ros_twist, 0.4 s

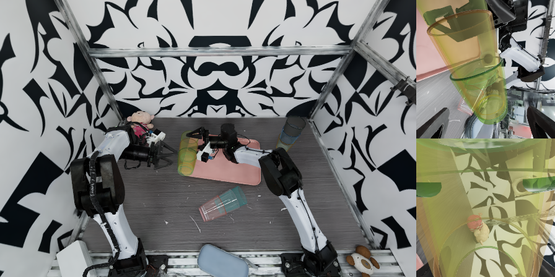R 461 140 133, 2 100 -3, 20 2 98, 79. L 346 201 182, 3 -95 -32, -12 -32 94, 90. Camera -52 64 802, 62 -1 -78, -1 -100 0

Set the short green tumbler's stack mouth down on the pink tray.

right_twist: {linear: {x: 0.062, y: -0.056, z: -0.004}, angular: {x: 0.00, y: 0.69, z: -0.20}}
right_gripper: {position: 0.038}
left_twist: {linear: {x: -0.073, y: -0.033, z: 0.015}, angular: {x: 0.51, y: -0.07, z: -0.22}}
left_gripper: {position: 0.090}
